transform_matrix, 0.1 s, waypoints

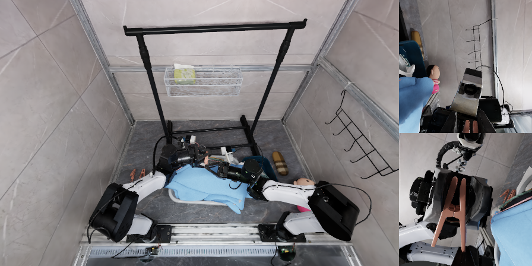R 222 35 243, 27 96 1, 33 -8 -94, 1. L 279 30 266, 24 -97 1, -10 -1 100, 19. Camera -129 70 890, 65 0 -76, 0 -100 -1
right matrix: 0.904 0.334 0.266 0.222 -0.255 -0.079 0.964 0.035 0.343 -0.939 0.014 0.243; gripper: 0.001
left matrix: 0.967 -0.099 0.236 0.279 0.236 -0.009 -0.972 0.030 0.098 0.995 0.014 0.266; gripper: 0.019

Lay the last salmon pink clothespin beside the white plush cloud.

right matrix: 0.898 0.351 0.266 0.221 -0.256 -0.075 0.964 0.035 0.358 -0.934 0.022 0.246; gripper: 0.000
left matrix: 0.961 -0.123 0.247 0.282 0.249 -0.001 -0.968 0.030 0.119 0.992 0.030 0.275; gripper: 0.000
